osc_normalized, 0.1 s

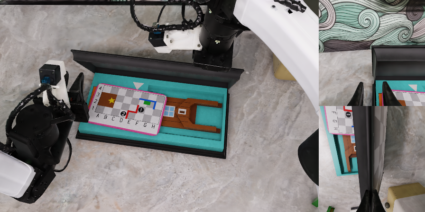R 381 -94 196, 17 5 -98, 98 -13 16, 6. L 386 184 134, 99 -12 -10, -12 -99 0, 26. Camera -24 -11 731, 50 1 -87, 1 -100 -1

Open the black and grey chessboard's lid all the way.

[0.000, 0.000, 0.000, 0.000, 0.000, 0.000, 1.00, 0.035, -0.011, 0.023, -0.003, -0.006, 0.000, 0.45]
